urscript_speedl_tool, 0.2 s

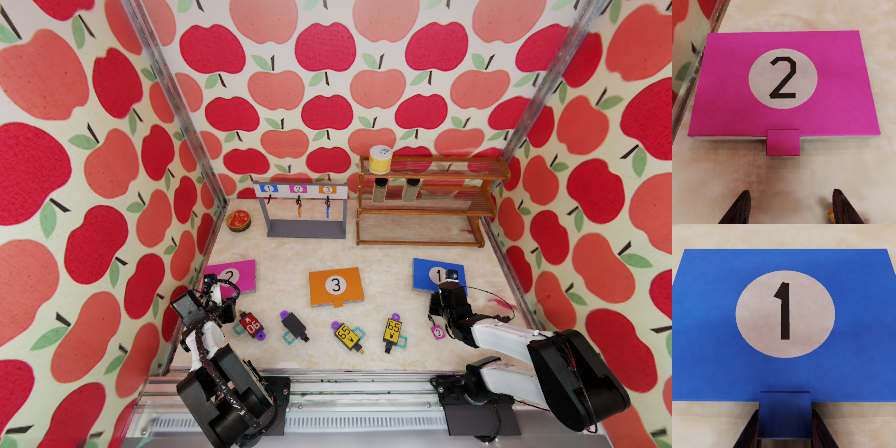R 352 868 404, 13 70 70, 98 0 -17, 30. L -357 830 364, -10 72 68, 99 -2 16, 52. Camera 889, 0 77 64, 100 0 0

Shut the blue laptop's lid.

speedl(in_tool([0.002, 0.000, 0.000, 0.00, 0.00, 0.00]), a=5) # right
rq_move(184) # right
speedl(in_tool([0.002, 0.000, 0.001, 0.00, 0.02, 0.01]), a=5) # left
rq_move(117) # left
